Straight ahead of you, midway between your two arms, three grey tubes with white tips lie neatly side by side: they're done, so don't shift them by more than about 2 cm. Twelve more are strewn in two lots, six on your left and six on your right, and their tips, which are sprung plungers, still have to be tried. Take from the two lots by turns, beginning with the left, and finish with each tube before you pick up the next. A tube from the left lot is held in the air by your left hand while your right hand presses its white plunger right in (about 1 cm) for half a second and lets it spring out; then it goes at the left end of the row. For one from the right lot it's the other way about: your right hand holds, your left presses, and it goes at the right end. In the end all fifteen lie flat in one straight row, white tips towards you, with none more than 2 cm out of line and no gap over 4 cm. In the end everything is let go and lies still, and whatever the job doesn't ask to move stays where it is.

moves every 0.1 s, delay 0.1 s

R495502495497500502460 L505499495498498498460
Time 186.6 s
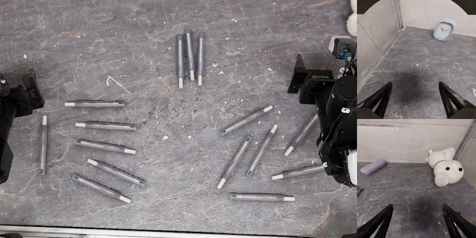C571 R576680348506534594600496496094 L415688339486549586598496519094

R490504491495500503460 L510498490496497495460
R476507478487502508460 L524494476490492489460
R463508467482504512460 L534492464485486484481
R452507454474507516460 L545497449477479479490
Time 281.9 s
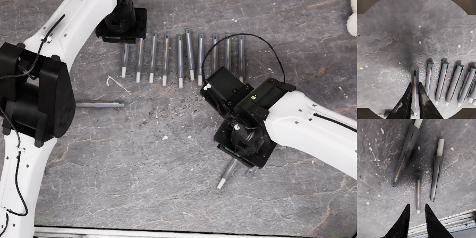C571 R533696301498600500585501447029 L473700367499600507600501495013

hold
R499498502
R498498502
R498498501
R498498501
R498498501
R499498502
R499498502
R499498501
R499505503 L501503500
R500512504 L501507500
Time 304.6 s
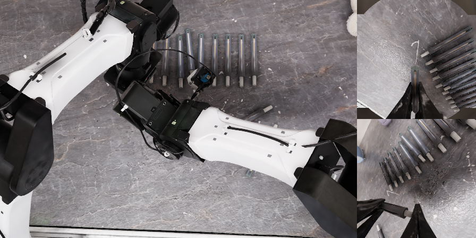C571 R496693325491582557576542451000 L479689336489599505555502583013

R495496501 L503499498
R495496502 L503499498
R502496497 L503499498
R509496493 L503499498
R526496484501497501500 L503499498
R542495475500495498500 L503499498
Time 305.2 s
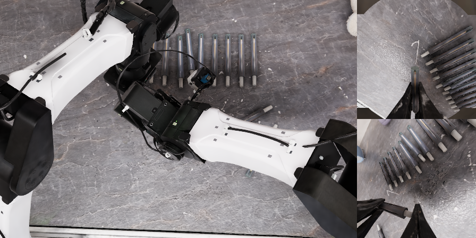C571 R496694325491581557576543451000 L479689336489599505555502583013

R557494472498484488500 L497499504500505501490
R565495472497475478500 L487498514502509504490
R578497471496461467500 L475498529504518506490
R596505466495451457500 L466498541505525508490
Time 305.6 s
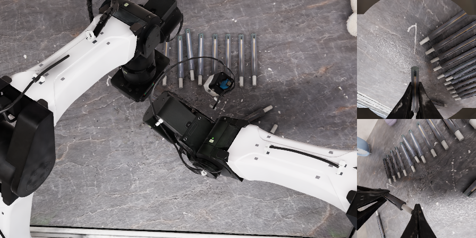C571 R504690320482579558580546462000 L485689333499600499559501580013

R605513459493442450536 L457502551505532509490
R606518454491437447536 L450507553504537511490
R591522454490433447524 L449509552503540512490
R579526454488431448500 L450508551503543512490
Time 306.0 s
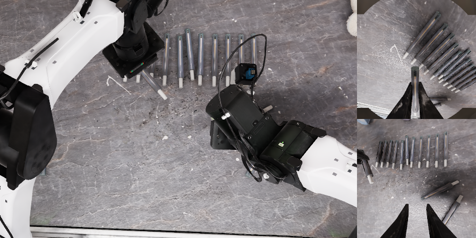C571 R528683316481583553598515513035 L482687346505600504582494557013

R559529457486428450500 L452511549504543512490
R546529459484427452500 L451515546504543512490
R536526461483427455500 L453525538503537513490
R530521465483427459500 L456532533503531513490
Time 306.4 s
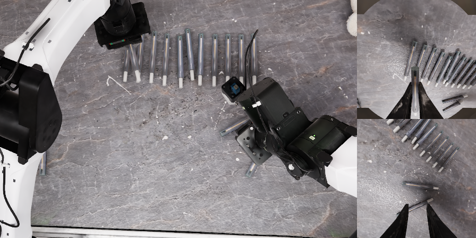C571 R538685313485590541569480569035 L476688360508599507598491519013

R529518466482426463500 L461533523502521512490
R530517465482426465500 L466531518502513511490
R530516463481426468500 L470521517504506511490
R530515462479425470500 L471516516504502511490
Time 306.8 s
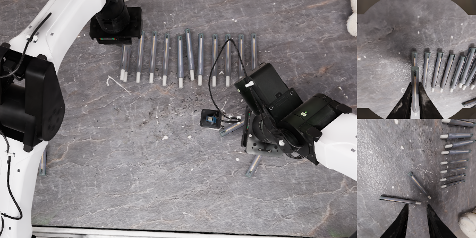C571 R538686314488594531511470595035 L473695363508600504600492497013

R530515461478428473500 L470515513503499511490
R530514460478430475500 L469515512502498511490
R531519458478442478500 L469515511502497511490
R531522458479453481500 L469514511502497511490
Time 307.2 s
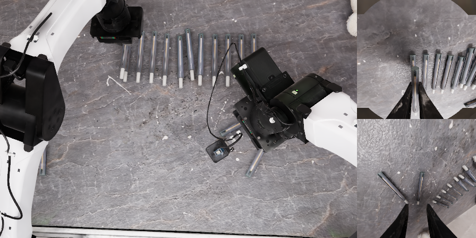C571 R537687314491598520443478579035 L474695364509599505599492493013

R531525459480469484500 L471512510502497511490
R530524460482482486500 L476508507502498510490
R530520460483491488500 L484503505502499508490
R531518460483496488500 L491499503502500506490
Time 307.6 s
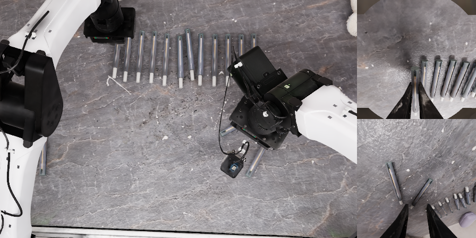C571 R537691314493599515416486552035 L468699366504600506600497495013

R531516459482498488500 L495499501501500504490
R532515459482499488500 L498499501
R532514459482500487500
R532514459482501487500
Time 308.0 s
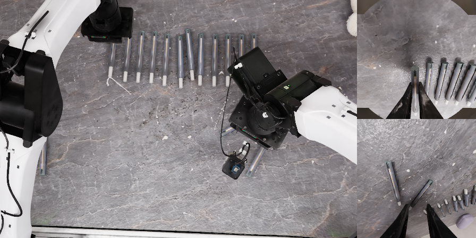C571 R536692314492599514414486549035 L466699367499600507600501495013

R530511461484501488500 L502499499
R526508466485501489500 L502499499
R522504472488501491500
R517501478490501493500
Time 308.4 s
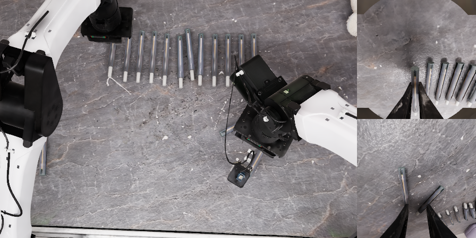C571 R540695309496600508414492550035 L466699367499600507600502495013

R514500482492501494500
R511500485493500495500
R509500488495500496500
R506500492497500497500
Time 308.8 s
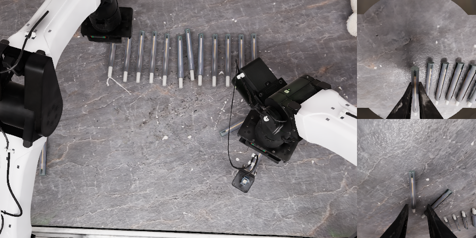C571 R543696305500600502414500550035 L466699367499600507600502495013

R503500496
hold
hold
hold
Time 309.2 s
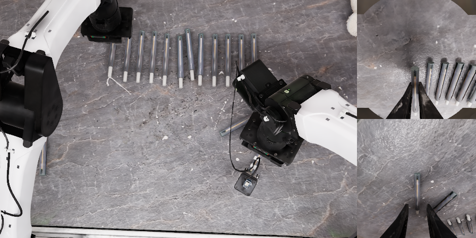C571 R544696303502600499414503550035 L466699367499600507600502495013

hold
R499506499 L500503501
R498513498 L500507501
R496518496 L500511500
R492520496 L500516500
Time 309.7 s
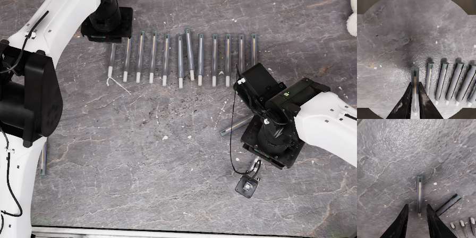C571 R545697302503600498414504551035 L466699367499600508600502495013

R491520498 L500517498
R491518501502500502500 L499516499
R492515505503500502500 L499514499
R493513505503499502500 L499513499
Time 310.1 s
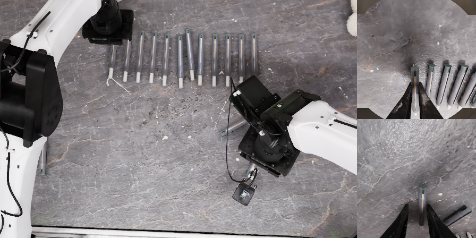C571 R544703300504600497414504551035 L466702367499600508600501495013

R493509505502499502500 L500511498
R494506504 L500510497
R494503504 L499509497
R495502503 L499508497
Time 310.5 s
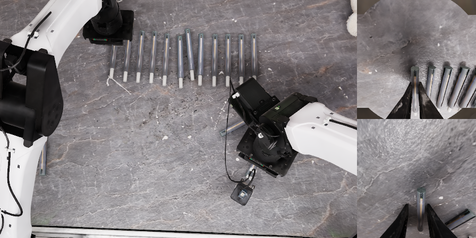C571 R544705300503600498414503552035 L466703368499600509600501495013

R495502502 L499508497499500500514
R495502502 L499507497499500500513
R496502502 L499504498500500500511
R497501501
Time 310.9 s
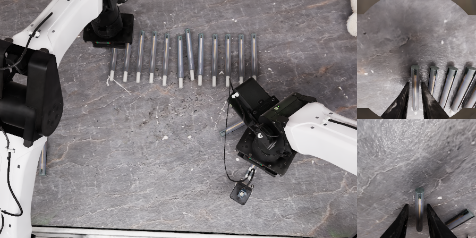C571 R543706301502600499414503551035 L466705367499600507600502495024

R497501501
R498501501
R498501501501499501465 L500490501
R497501501501499501465 L500480501
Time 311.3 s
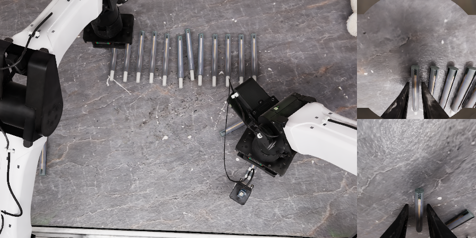C571 R543706301502600499414502551026 L466705367499600508600502495024

R499500500500499500485 L500456501
R500500499500500500488 L501432501
R501493499499500500488 L500432500
R501485499499500500488 L498448492498500500500
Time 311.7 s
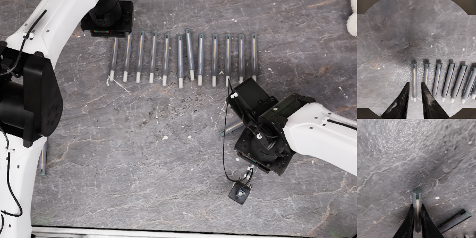C571 R543706301502600500414501551013 L467696369500599510600500495024

R500466500499503500490 L494480479493498502500
R498448503500507500490 L492500473491497502500
R496446509502521501490 L491504469495493501500
R498455509501533500490 L491489472504489498500
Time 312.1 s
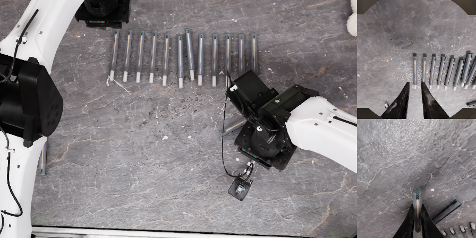C571 R541698303501600500416501554013 L466688366499600507600501496024

R501475509498550499490 L502471479515486496476
R501486513497563499490 L512462488522484494476
R499493519497572499490 L525467491523482494491
R497496523498577499490 L533476488521482494500
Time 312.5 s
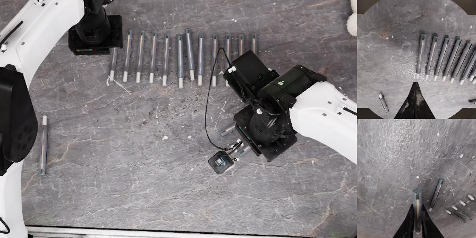C571 R540690306501600500439500579013 L463689354499600507600500506000

R495495525500579500490 L536481487520481494500
R494493525501580500490 L534481486519480493500
R495493526501581500490 L532478487520479492500
R495493527501582500490 L531477487520478491500
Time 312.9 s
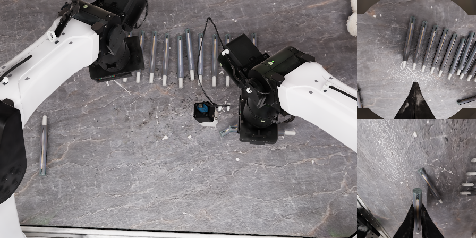C571 R538691314501600498516502599013 L475688343502598521598494521000

R495494527501582500490 L531477486519478491500
R495494527501582500490 L531478485519478490500
R494494527501581500490 L531482485518479490500
R495494528501581500490 L530486483518479489500
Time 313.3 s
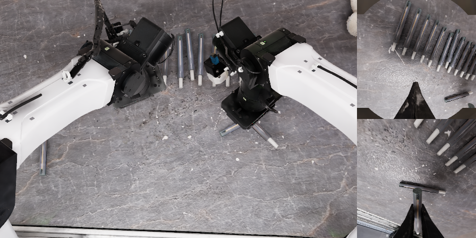C571 R536691321501600498580501560013 L485688333504594533592484534000

R495494528501582500490 L533494484518479488500
R496494528501582500490 L535501484518478487500
R496494527501581500490 L540499489517480487500
R496494526501579500490 L543495493516481487500
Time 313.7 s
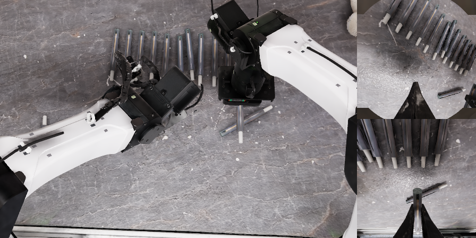C571 R534691328500600498599500489013 L495692322506590544585473545000

R498494523501569499490 L540491501513484490500
R500494520501559499490 L533492504510486493500
R503494514501541499490 L523488510508489495500
R505495510501527499490 L516485511507492496500
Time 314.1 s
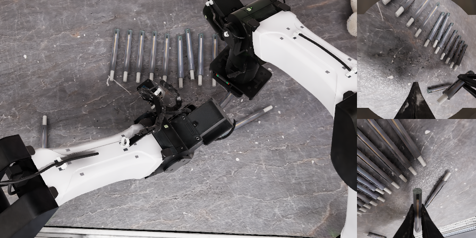C571 R531691333498600498574500433013 L507694318508585552577462551000

R505495508501516499490 L508487510506494498500
R505495508502510499490 L504489508505496499500
R505495508502507499490 L503490506504497500500
R505495508502505499490 L503490506504498500500
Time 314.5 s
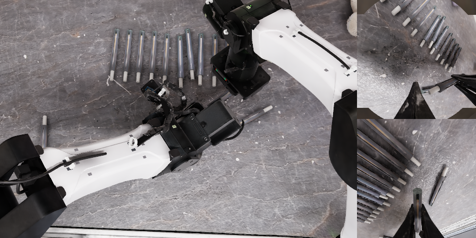C571 R531691333499600498563500422013 L509693319508584554574459553000

R505495507502503499490 L503490506503498500500
R504497505 L503490506503498500500
R503499502 L502492504503499501500
R502500501 L500496501
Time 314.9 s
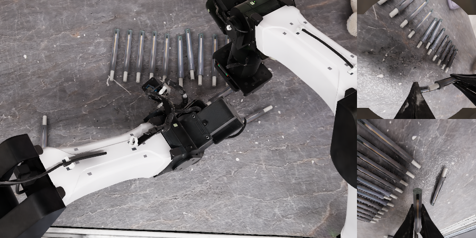C571 R532690335498600499560501420013 L510691320508583556573457553000

L498500499
hold
hold
hold
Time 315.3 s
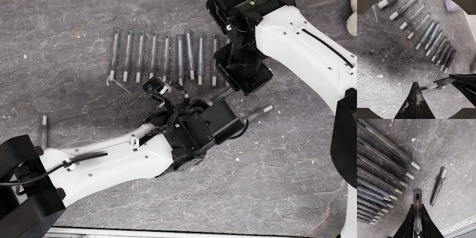C571 R532690335499600500560500420013 L510690320507582557573457553000

hold
hold
L504500503
L508500506
L516501513
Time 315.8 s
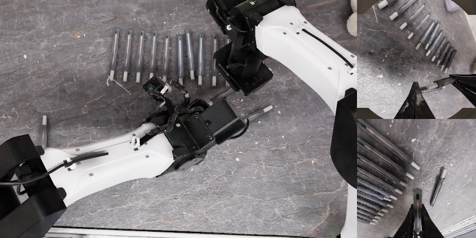C571 R532690335500600500560500420013 L511690321506582557574457553000

L521501517
L519501516
L514501512
R497500498 L509499507
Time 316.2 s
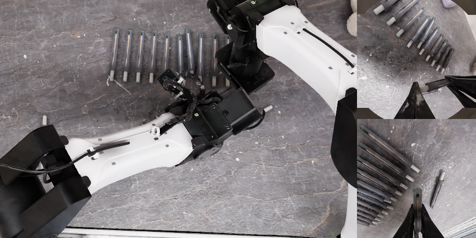C571 R534690336502600501559500419013 L517691325505582557574459553000

R495500497 L506497505
R495500497 L505496504501500497500
R495500497 L506496505501500496500
R495500497 L506496505501500496500
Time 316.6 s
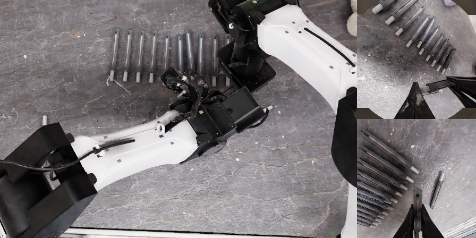C571 R534690336502600501559500419013 L517692325504583556575460553000

R496500497 L506496505502500496500
R496499498 L506496505501500496500
R497500498 L506496505501500496500
R497500499 L506496505501500497500
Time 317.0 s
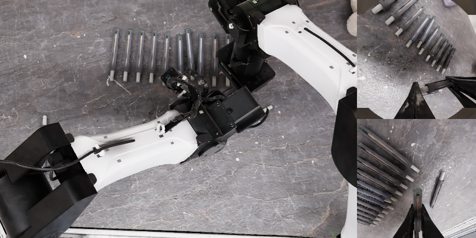C571 R534690336501600501559500419013 L517692325504583556575460553000

R498499499 L506497504501500497500
L505497503501500497500
R499500498 L505497503501500497500
R499500498 L505497503501501497500
R499500498 L505497502501501497500
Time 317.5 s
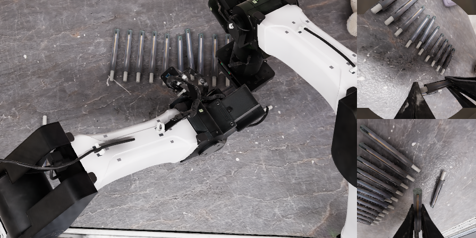C571 R533690336500600501559501419013 L517692325504583556574460554000

R499500498 L505497502
R499500498 L504497502
R499500498 L504497502
R499500498 L504497502
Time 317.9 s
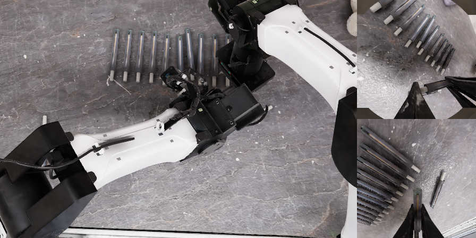C571 R534690336501600501559501419013 L518692326505583555574460554000

R498500498 L504497502
R498500498 L504497502
R498500498 L503497502
R498500498 L503497502
R498500497 L503497501
R498500497 L503497501
R498500497 L503497501
R498500497 L503497501
R498500497 L503497501
R498500497 L503497501
R498500497 L503497501
R498500497 L503497501
R498500497 L496497496
R498500497 L490497491
R498500497 L474497480501502501500
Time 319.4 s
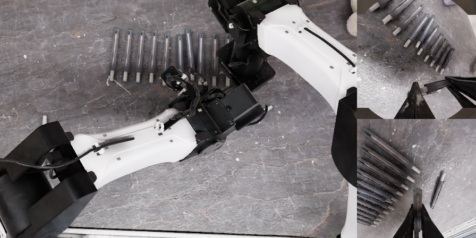C571 R534690336501600502559501420013 L518692326506583556574459553000

R498500497 L459496470499505505500
R504500504499496500490 L444496468495516515500
R514500513501493497490 L436497470492525523500
R525501529503485495490 L420500471490539533500
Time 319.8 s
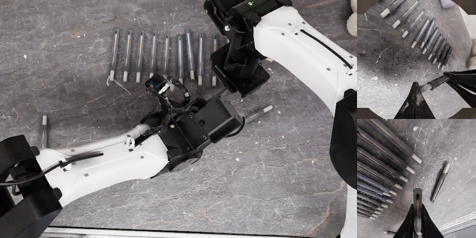C571 R530690333495600497561501421013 L512690321512580558575454548000

R533502541505478495490 L404509465486549543500
R541503550506472495490 L396516457483558547540
R547502554506467494490 L396518452481564549540
R547502554506463494490 L396523446479569548540
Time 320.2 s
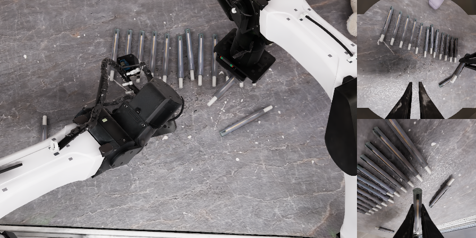C571 R532690340493600495575502434013 L492683321515582556595472515014

R546502552506460493490 L398526441477572546540
R547507548505460493490 L400527436475575543539
R547512546505461492490 L401527432473578540520
R544521539504468492490 L408526430471582536500
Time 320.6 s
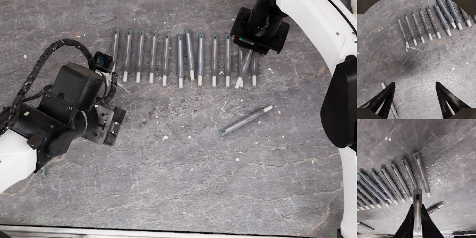C571 R541690355492600497595507469013 L461683318510588546590512457083

R540528532504474492490 L415525429469586533500
R534527523504483492490 L434524430468591528500
R529523520505489492490 L451520433466595524500
R526515519506495492490 L472517439466593518500
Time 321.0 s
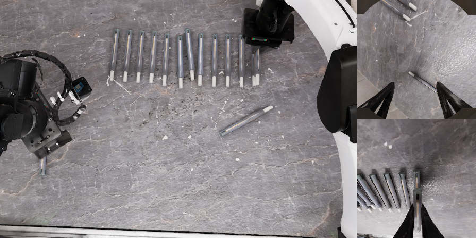C571 R546697361492600494599507493013 L440685315503593535554528421085

R526512517506498492490 L486516445466589513500
R526511515505501492490 L496521447468573508500
R526510514504502492490 L502525447471555503500
R526509514504502492490 L504524447474533500500
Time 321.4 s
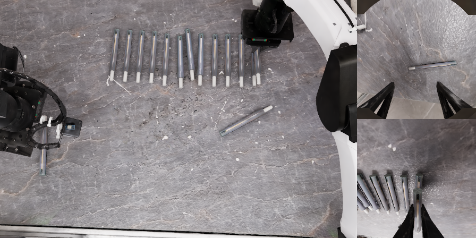C571 R546698362492600495600508500013 L431688313502598519473519406085

R527509514504502492490 L504521449477518498500
R525507512504502492490 L504518450478508498500
R519504509503502493490 L504515450478504498500
R511502505502501495490 L504513451478501498500
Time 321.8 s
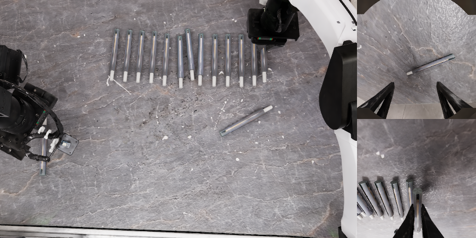C571 R550700364495600497600505498013 L431691312502599516454515413085

R504501502501500497490 L504512450478500497500
L504512450478500497500
L504512450478500497500
L503511453479500498500
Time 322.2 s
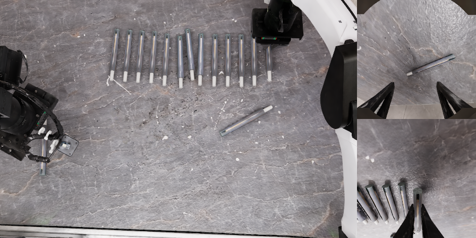C571 R553701365499600498600501497013 L431692311503599515452515413085

L502508457481499498500
L502504463483499499500
L501502468486499499500
L501501474488500499500
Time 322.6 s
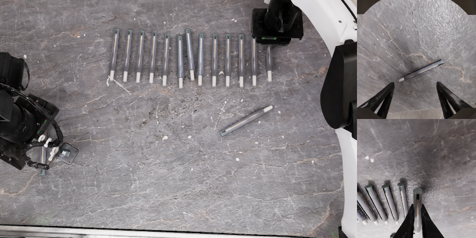C571 R553701365500600498600500497013 L431694306504600508453509412085

L501500479490500500500
L501500483492500500500
L500500488495500500500
L500499493497500500500
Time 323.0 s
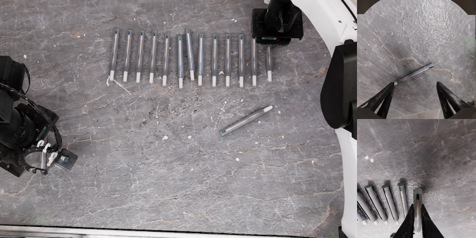C571 R553701365500600498600500497013 L431694301504600499453501412085

L500499497
hold
hold
L500499502
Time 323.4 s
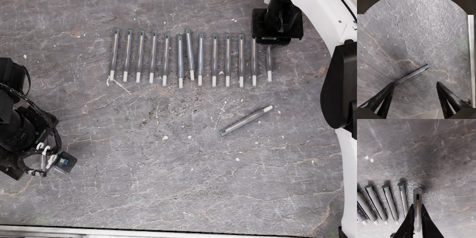C571 R553701365500600498600500497013 L431694299504600497453499412085

L500499502
L500499502
L500499502
L500499502
L500499502
L500499502
R499503500 L500506502
R499507500 L500513502
R500512500 L500520502
R501516499 L500524501
R501517498 L500523502
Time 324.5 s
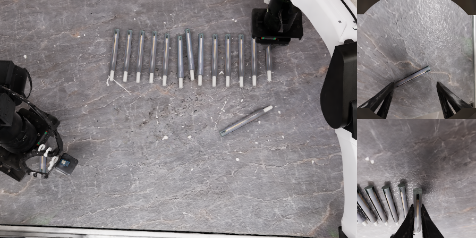C571 R553701366499600499600501497013 L431696299504600497453499412085

R500515498 L500520504
R500511497 L500516504
R500509497 L500514503
R501507497 L500510502
